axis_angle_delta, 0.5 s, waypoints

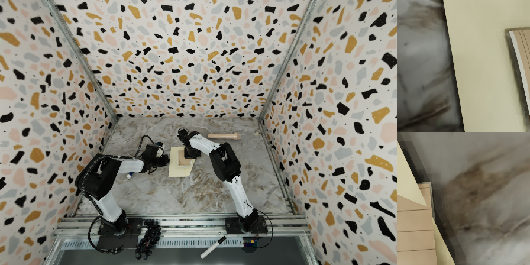R 383 -45 19, 16 -7 -99, 3 -100 7, 0. L 363 119 14, 50 -45 -74, -12 -88 45, 0. Camera -126 -61 883, 64 -2 -77, -1 -100 1

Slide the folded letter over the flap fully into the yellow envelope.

right position: -0.4 0.8 -0.8; rotation: -0.71 0.59 0.38 0.8; gripper: 0.1
